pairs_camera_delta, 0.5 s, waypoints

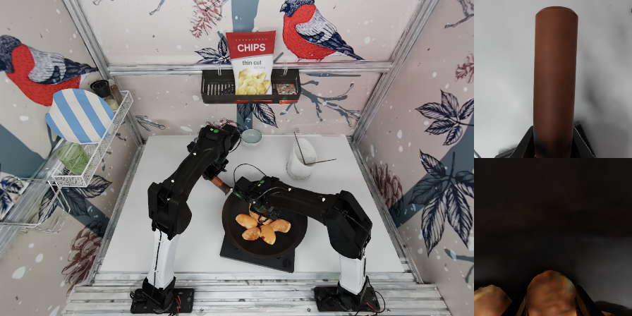R 124 204 878, 26 35 90, 90 26 -36, 43. L -108 62 865, -28 46 84, 60 -60 53, 31. Camera 884, -1 -64 -77

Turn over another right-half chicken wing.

R: position x=+0 y=+1 z=+1 rotation rx=-0.2 ry=-0.1 rz=+0.2 grip=-22 | L: position x=+0 y=+0 z=+0 rotation rx=+0.0 ry=+0.0 rz=+0.1 grip=-7
